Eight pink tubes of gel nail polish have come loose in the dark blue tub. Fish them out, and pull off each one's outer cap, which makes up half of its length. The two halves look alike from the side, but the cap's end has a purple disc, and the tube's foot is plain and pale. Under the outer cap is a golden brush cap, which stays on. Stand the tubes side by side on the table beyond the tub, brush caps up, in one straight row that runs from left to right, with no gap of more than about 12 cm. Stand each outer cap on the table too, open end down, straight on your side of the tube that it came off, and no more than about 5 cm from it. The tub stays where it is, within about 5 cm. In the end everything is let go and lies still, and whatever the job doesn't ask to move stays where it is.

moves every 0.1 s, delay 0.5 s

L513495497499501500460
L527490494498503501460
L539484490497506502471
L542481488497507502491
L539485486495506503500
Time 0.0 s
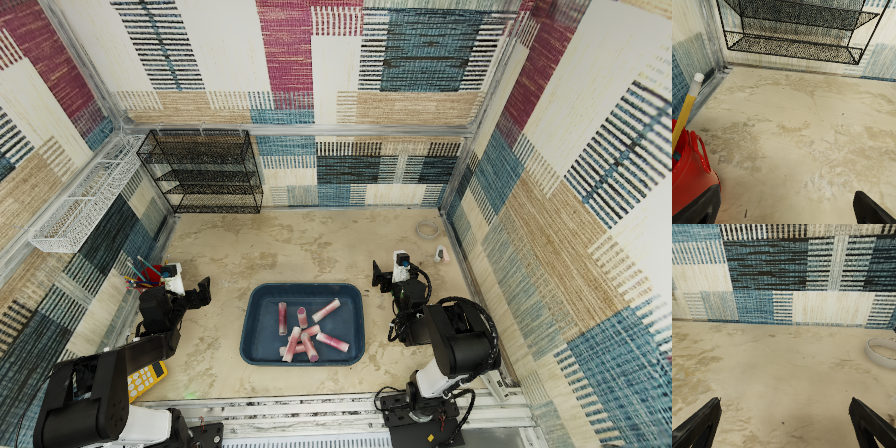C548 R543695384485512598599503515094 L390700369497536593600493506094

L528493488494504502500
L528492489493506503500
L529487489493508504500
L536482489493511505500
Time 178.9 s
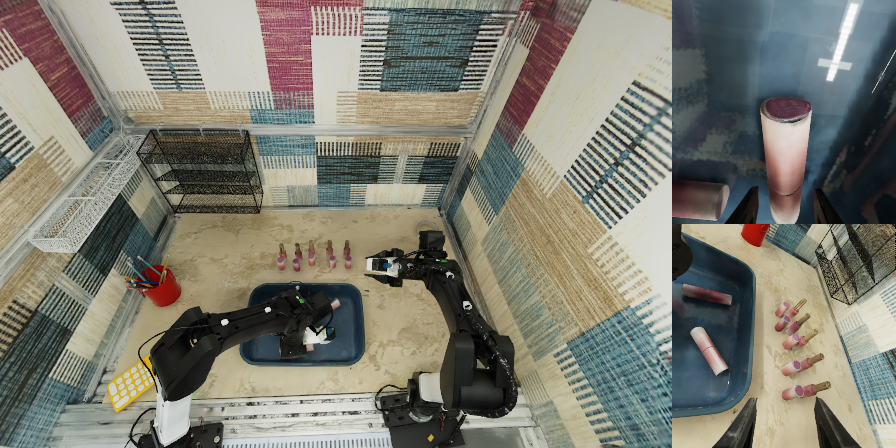C548 R522677366416543534508449586043 L468721324485599499515502401040

hold
hold
hold
hold
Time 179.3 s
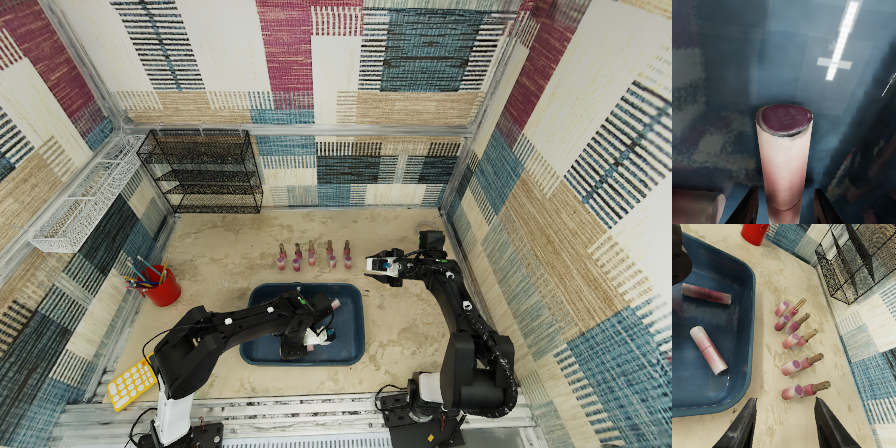C548 R522677367417543534508449586043 L467724323484599497515500401040

L500499501500500499461
L500499500500500499461
L500499500500500500477
L500499500501500500477
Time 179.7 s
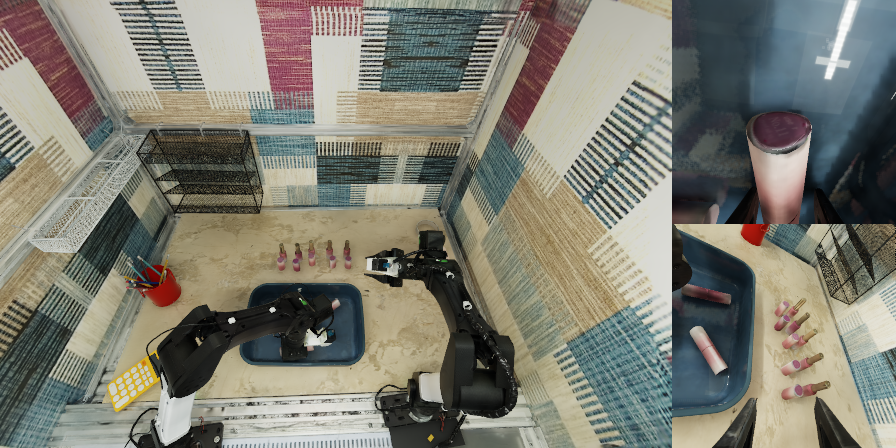C548 R522677367417543534508449586043 L468725323484599497516499401040

L500499500501500500477
L500485500503500499490
L500471501506500499490
L499456501511500498490
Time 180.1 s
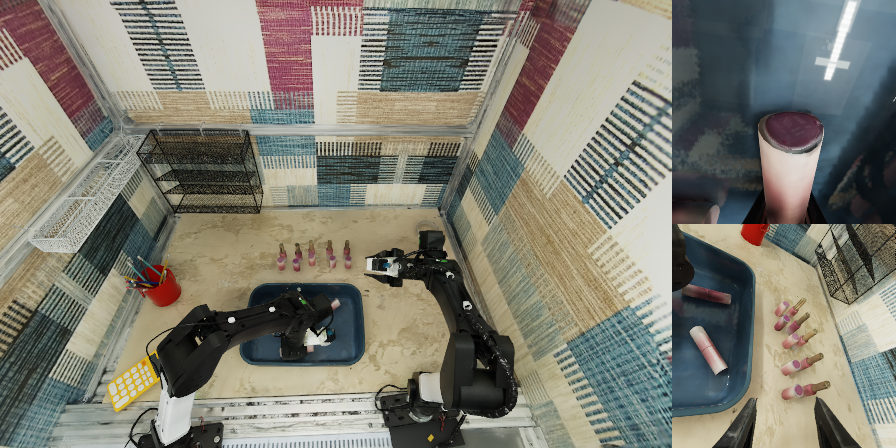C548 R522677367417543534508449586043 L467725323484599497516499401024

L499444500515499497490
L500440500517500496490
L498444497521499496490
L495449497524498497490
R492496489502495502500 L493455496527498497490
R484492479503491504500 L493458497529497496490
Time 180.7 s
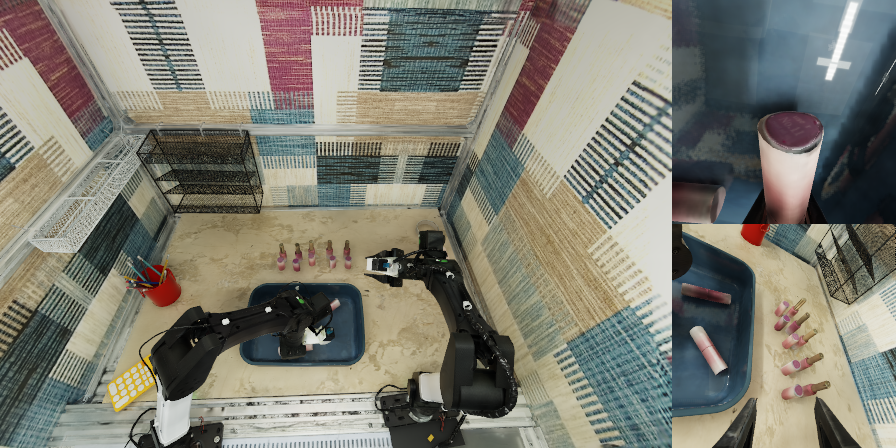C548 R522677367417543534508449586043 L467718324486599502516504401024

R476489468505486507500 L494465500529497495490
R470489458505483509500 L497468503528496494490
R469495456503482509500 L499471506525496493490
R470495457503482509500 L500471507525496493490
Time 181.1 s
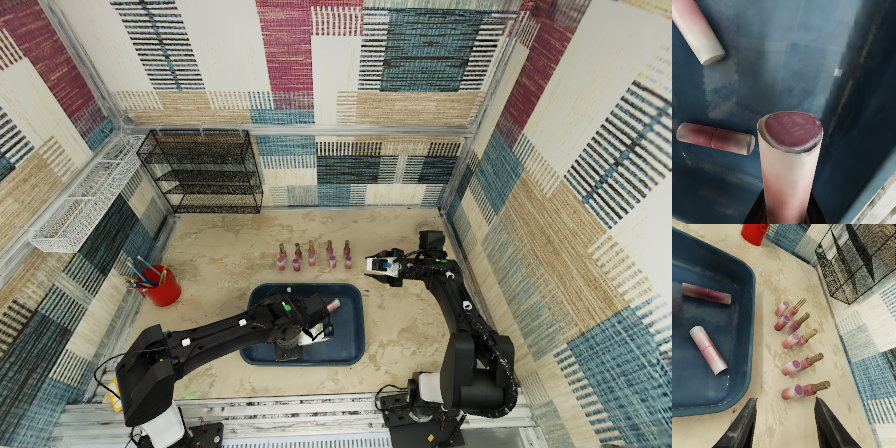C548 R522677366417543534508449585043 L467703321491597522516523404024

R470493459503481509500 L500471506525496492490
R472493460503482509500 L500471504525497492490
R472493459504482509500 L500469504525497492490
R472493458504482510500 L500468504525496491490
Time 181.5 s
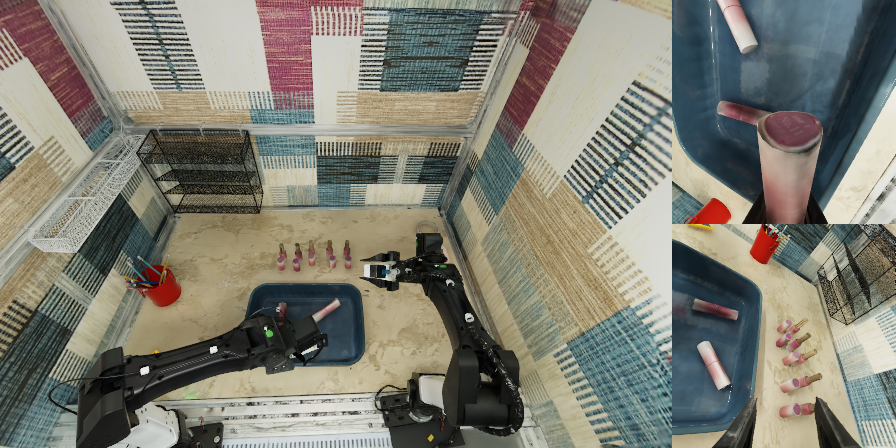C548 R515672358411537527502443582043 L464696318493590542516543411024

R473493460503483509500 L500469504525496491490
R473492461502483509500 L499468503525496491490
R474492462502483509500 L498467503526496491490
R475493464502484508500 L499467503525496490490
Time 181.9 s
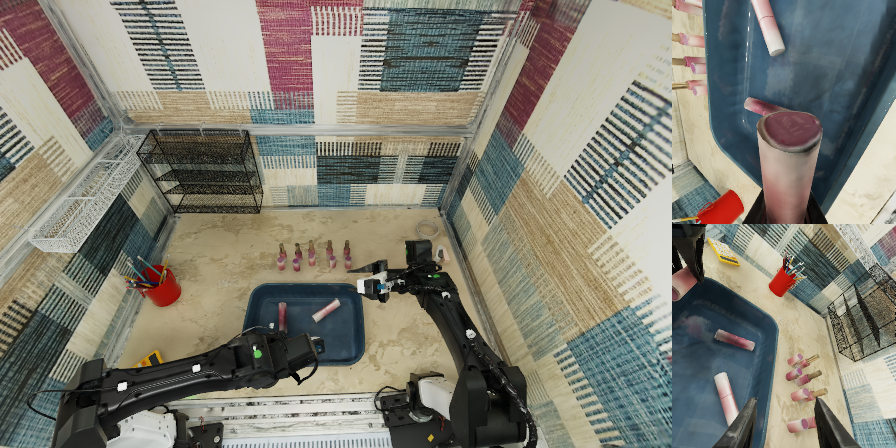C548 R507668347405529514492438578043 L462692317496581558517558420024

R475494463502484508500 L498466503526496490490
R475494463503484508500 L498465502526496489490
R478496466502485508500 L498466502525496490490
R481498471503486507500 L497467501524497490490
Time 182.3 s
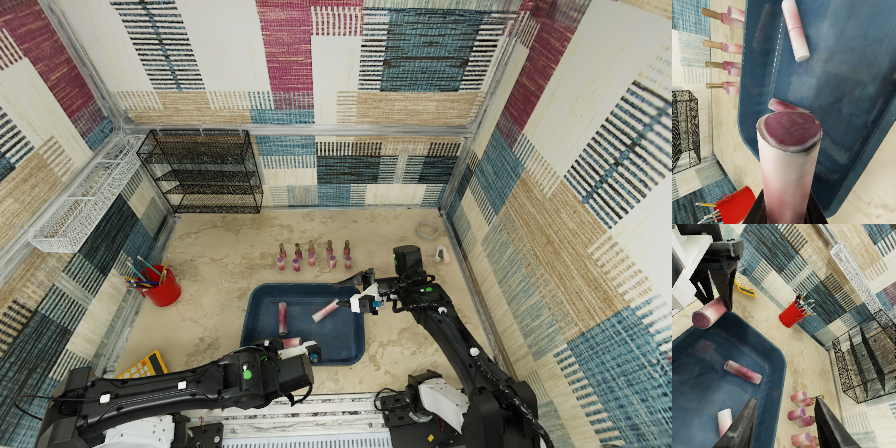C548 R498664335402521499484432571043 L462687316498569573519571433024

R484500475503488507500 L497468501523497490490
R486502478502489506500 L497469500521497490490
R488505481501491504500 L498471501518497490490
R490505485500492503500 L499473501516497490490
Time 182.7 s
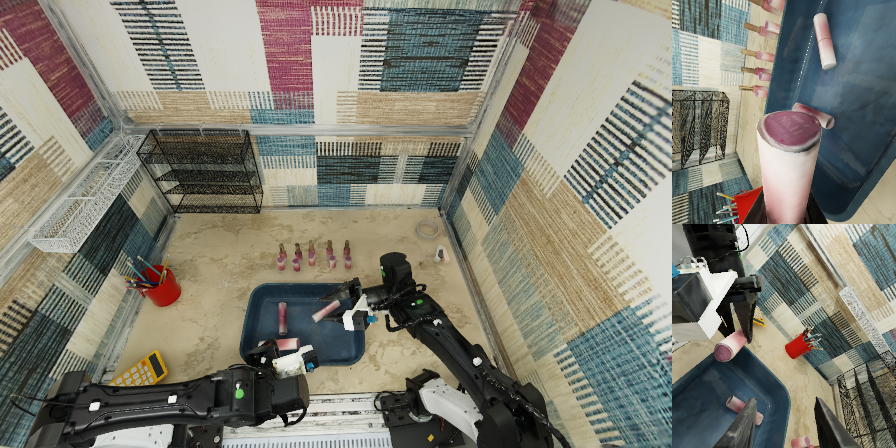C548 R489661324402514483478427565043 L461682314501554584522582447024

R493507490499495501500 L498478501513498491490
R495510492499495500500 L499478500513498492490
R495512491499495500500 L498477499513498492490
R494513489498495500500 L499476498514498492490
